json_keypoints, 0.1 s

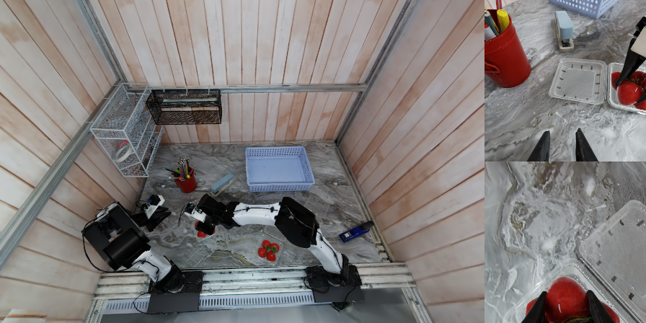R 214 232 47, 11 64 -76, 95 -30 -12, 38. L 254 371 102, 52 -67 -53, -79 -61 -1, 25. Camera -125 51 900, 63 -2 -78, -3 -100 -1
{"right": {"points": [201.6, 155.3, 137.6, 187.0, 241.0, 50.0, 241.8, 223.8, 43.2]}, "left": {"points": [191.3, 451.0, 166.3, 236.1, 357.2, 102.2, 272.0, 385.2, 102.5]}}

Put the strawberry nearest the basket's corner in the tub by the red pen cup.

{"right": {"points": [201.9, 154.6, 144.8, 185.5, 241.3, 57.5, 245.4, 221.9, 50.1]}, "left": {"points": [193.3, 444.1, 164.9, 226.2, 341.3, 107.8, 265.0, 363.6, 107.7]}}
